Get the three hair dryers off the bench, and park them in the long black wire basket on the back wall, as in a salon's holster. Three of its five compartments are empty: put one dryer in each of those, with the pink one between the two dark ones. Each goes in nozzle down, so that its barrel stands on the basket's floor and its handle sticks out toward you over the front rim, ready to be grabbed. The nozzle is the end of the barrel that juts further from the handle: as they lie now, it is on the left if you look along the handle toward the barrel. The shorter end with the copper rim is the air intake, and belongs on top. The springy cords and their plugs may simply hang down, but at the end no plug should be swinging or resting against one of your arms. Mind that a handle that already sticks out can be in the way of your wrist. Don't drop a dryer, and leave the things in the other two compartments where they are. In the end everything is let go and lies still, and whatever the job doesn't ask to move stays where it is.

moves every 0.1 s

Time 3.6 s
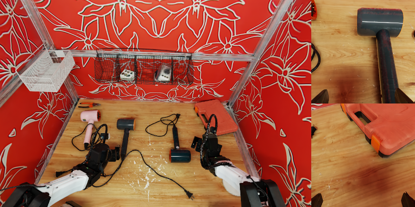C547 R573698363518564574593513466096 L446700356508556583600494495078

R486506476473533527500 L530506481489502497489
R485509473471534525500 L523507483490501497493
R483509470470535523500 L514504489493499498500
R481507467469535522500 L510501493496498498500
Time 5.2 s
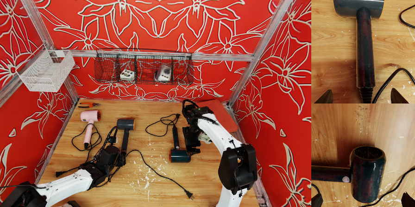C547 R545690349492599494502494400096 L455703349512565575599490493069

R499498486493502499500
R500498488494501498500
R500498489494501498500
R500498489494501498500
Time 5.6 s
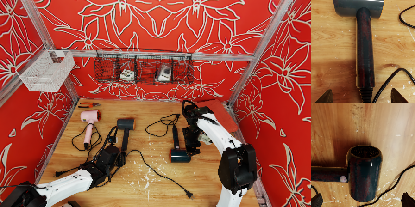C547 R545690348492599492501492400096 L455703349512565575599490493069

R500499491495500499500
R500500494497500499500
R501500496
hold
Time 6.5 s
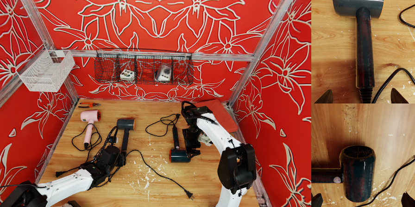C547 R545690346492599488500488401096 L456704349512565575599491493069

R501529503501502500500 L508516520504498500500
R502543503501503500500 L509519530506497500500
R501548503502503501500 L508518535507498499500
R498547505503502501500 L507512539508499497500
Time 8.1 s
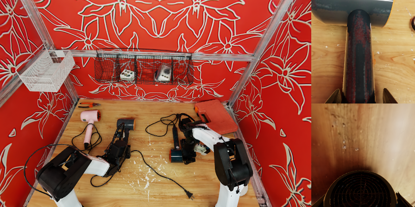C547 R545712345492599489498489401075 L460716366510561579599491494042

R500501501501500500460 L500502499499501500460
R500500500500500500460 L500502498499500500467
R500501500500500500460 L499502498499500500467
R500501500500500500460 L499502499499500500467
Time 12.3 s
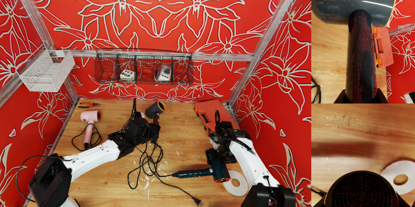C547 R579690329504600501600496507073 L508669366557549566563423503034

R501486496503496500490 L565377511513500454490
R501486496503496500490 L563371509514500452490
R501486496503497500490 L561366507515500450490
R501487497503498500490 L553366507515500451490
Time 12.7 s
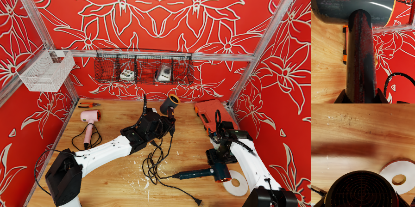C547 R579689328504600503599496510073 L528655367568536564539408509034

R500491498 L547368506515500452490
R500494500 L535376510515500456490
R500496503 L525384513515500460490
R500496504 L513396513516500466490
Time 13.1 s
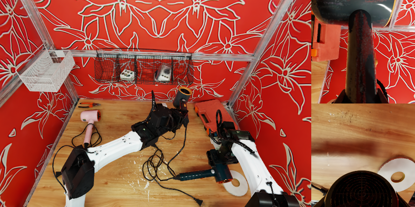C547 R579687327504600503599496511073 L541643371574522564516402514034

R500498503 L506405511517500472490
L499410506519500476490
L496411504520499478490
L495411501521499479490
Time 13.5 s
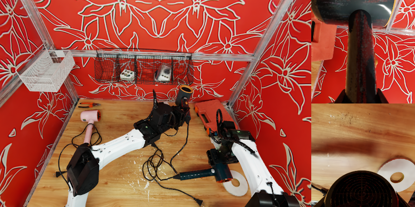C547 R579687328504600504599496511073 L542643373575520564512402517034

L496410499521500479490
L496410499521500479490
L496410499521500479490
L496415499521499480490
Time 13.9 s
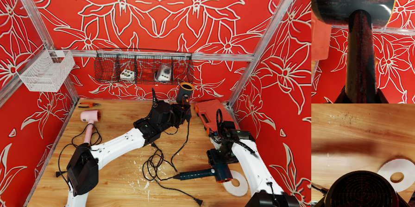C547 R579687328504600504599496511073 L543637374575515564507401514034

L496426498519499482490
L495442497516499486490
L495456496512499489490
L495465496509500491490
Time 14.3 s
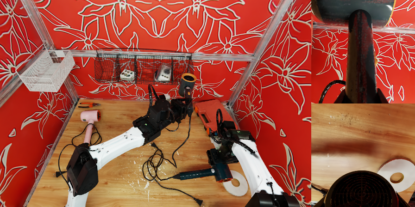C547 R579687328504600504599496511073 L543628374576504565500400505034

L496470496507500492490
L496474496506500494490
L496478496505500495490
L497484497503500496490
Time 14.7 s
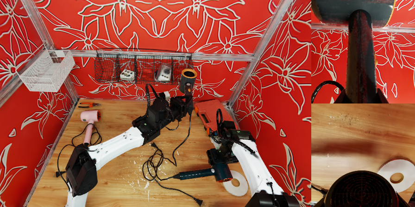C547 R579687328504600504599495511073 L542623374576497565495400501034

L498491498
hold
L501505501
L502508501
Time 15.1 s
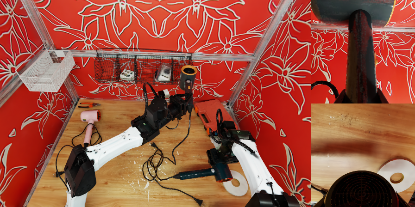C547 R579687328504600504599496511073 L541619373576492565492400498034

L502508501
L502508501
L502508501
L502507501
L502507501
L502507501
L502506501
L502505501
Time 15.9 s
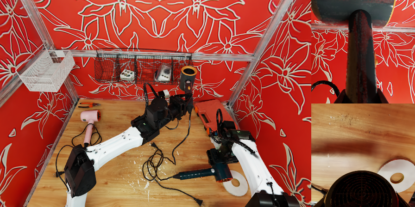C547 R579687328504600504599496511073 L541619373576494565493400499034

L501504501
L501503501
L501502501
L501502501
L501502501
L501502501
L501502501
L501502501
L501503501
L501503501
L501503501
L500501506
L499498511
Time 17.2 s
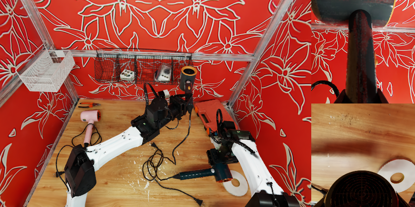C547 R579687328504600504599496511073 L542619373576494565492400499034

L496494525501499501490
L493493536
L492496548501499502490
L493501554
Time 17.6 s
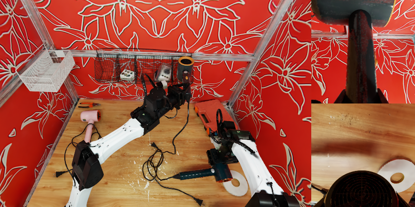C547 R579687328504600504599496511073 L539612386573489567490401495034

L499514556499501503490
L503525554497503504490
L507541544496504505490
L508551534495505505490
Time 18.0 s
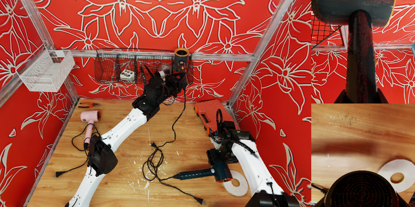C547 R579687328504600504599496511073 L538615404572488569489401493034

L508552521495504505490
L507543513497504503490
L505531506499504501490
L503524503501503500490
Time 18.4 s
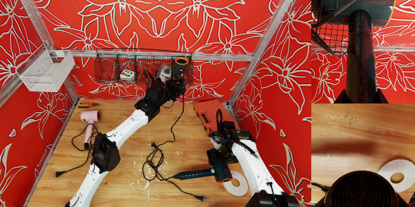C547 R579687328504600504599496511073 L539629408574495568494400499034

L501520503502502499490
L500516503
L499509502502501499490
L498502501503501498490
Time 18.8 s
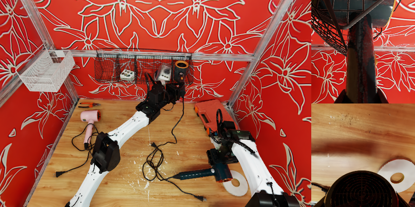C547 R579687328504600504599496511073 L540633409574496567494400500034

L498500501503501498490
L498502501
L499504501
L499505501
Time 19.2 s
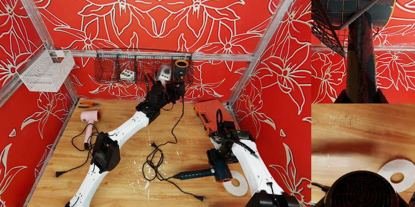C547 R579687328504600504599496511073 L540633409574493567493400498034

L499504501
L499502501
hold
hold
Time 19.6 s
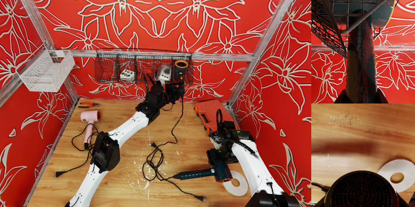C547 R579687328504600504599496511073 L539634409574493567493400498034

hold
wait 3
L500503500
L500505500
L500504499500500501540
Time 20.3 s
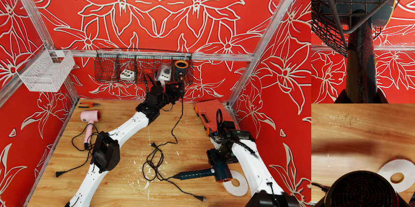C547 R579687328504600504599496511073 L539634409574492566492400497037

L500501499500500500540
L500503500499500501540
L501515501494500504513
L502523502491500506508
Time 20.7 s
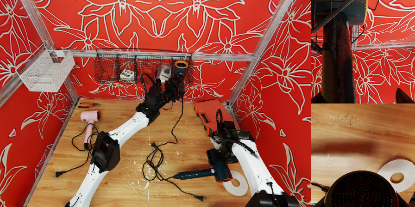C547 R579687328504600504599496511073 L539628409574482565487402488082

L502525503490500507500
L503526503490500507500
L503525503490500507500
L502524502490500506500
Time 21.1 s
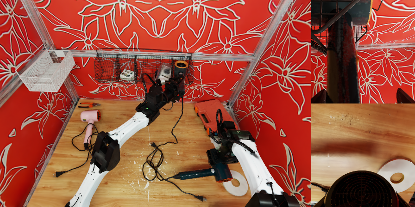C547 R579687328504600504599496511073 L539630409574485566488401491083

L502520502492500505500
L501516501493500504500
L495512495495500503500
L489508490497500502500
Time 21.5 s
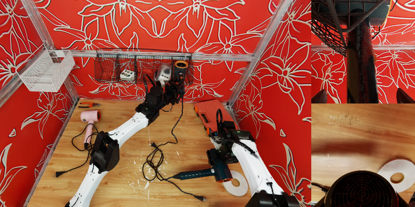C547 R579687328504600504599496511073 L539634409574492566492400496083

L474505481499500502500
L463498475502499501500
L447499479506497508500
L438500486510495514500
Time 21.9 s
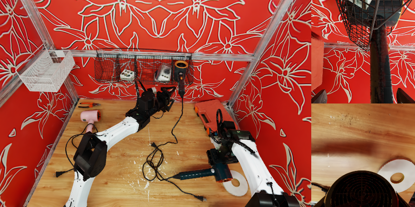C547 R579687328504600504599496511073 L525642401573504568503400503083

L434508490511495521500
L435520491509496525500
L439531488507497528500
L441540485504499530500
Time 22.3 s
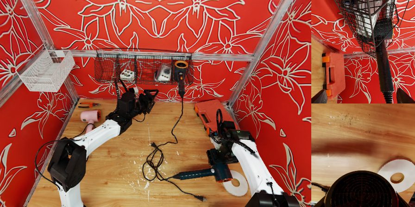C547 R579687328504600504599496511073 L504644398567512573521402496083

L441545483502499531496
L440546483502499531500
L439547482502499530495
L439547482502499530500
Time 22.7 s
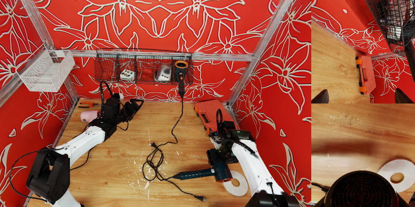C547 R579687328504600504599496511073 L483656393558529576548412496079

L439548482501499529500
L439546483501499529500
L439546482500499529500
L438545482500499529500
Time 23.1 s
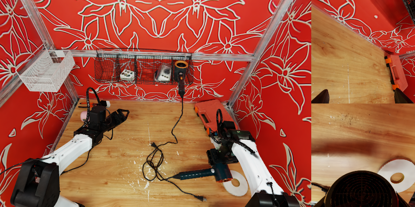C547 R579687328504600504599496511073 L461669387545543578570428498078

L437545482500499530494
L436544482499498530494
L435544482499498530495
L434543482499498530500
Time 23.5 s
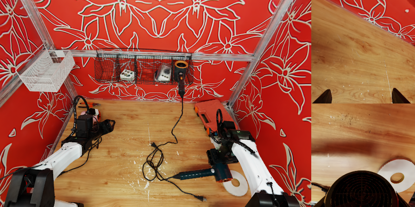C547 R579687328504600504599496511073 L437683379528554579588452502072

L434542482498498531500
L435539483498499531500
L440532485499499529500
L444527487500500527500
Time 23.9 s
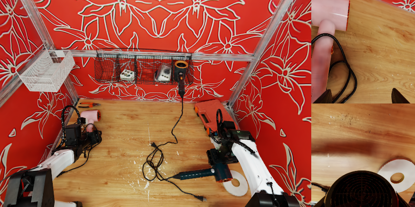C547 R579687328504600504599496511073 L417696372509563577597477507071

L454520490500500523500
L461516493500501520500
L472512497500501516500
L479511498500501512500
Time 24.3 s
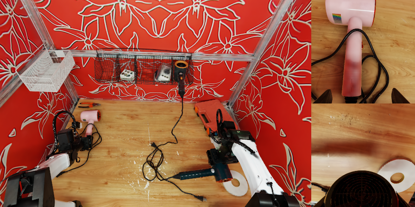C547 R579687328504600504599496511073 L405700369498563577600494508071

L487510500499501508500
L492509501499500505500
L495509502499500503500
L496509502
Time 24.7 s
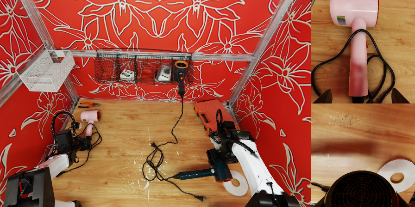C547 R579687328504600504599496511073 L403700369496563578600498506071

L496509502
L497510502
L497509501
L498506500
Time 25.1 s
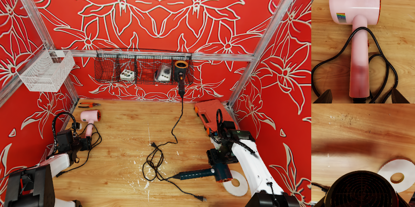C547 R579687328504600504599496511073 L403702369496563577600499506071

L499502500
hold
hold
hold
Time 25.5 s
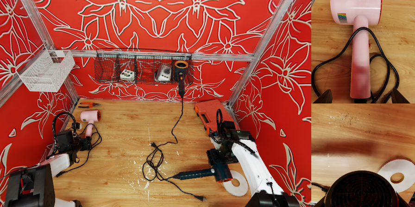C547 R579687328504600504599496511073 L403702369495563577600499507071

hold
L499507506500500501500
L497513512502500501500
L496521524502501501494
L496523534504501502494
